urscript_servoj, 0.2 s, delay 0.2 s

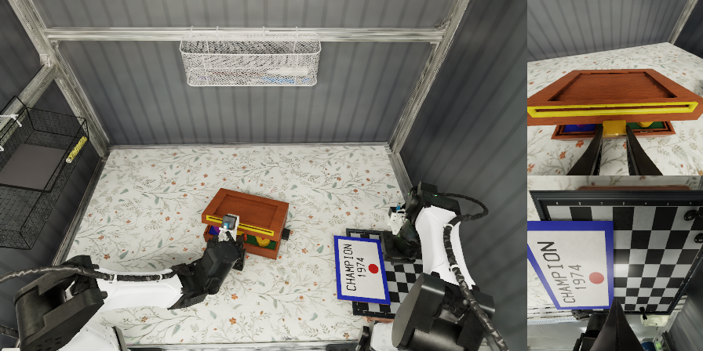R joints -24 79 63 -74 0 -16, 204 -390 128, -1 0 -100, -12 -99 0, 0. L joints -58 90 36 23 -36 -20, 291 24 109, 86 -28 -43, -30 -95 0, 30. Camera -122 -49 882, 63 -1 -77, -2 -100 0
servoj([-0.4123, 1.3868, 1.0993, -1.2895, 0.0045, -0.2794]) # right
rq_move(255) # right
servoj([-1.0104, 1.5701, 0.6242, 0.3991, -0.6259, -0.3470]) # left
rq_move(175) # left

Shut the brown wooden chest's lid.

servoj([-1.0072, 1.6521, 0.5492, 0.4613, -0.5734, -0.3884]) # left
rq_move(190) # left
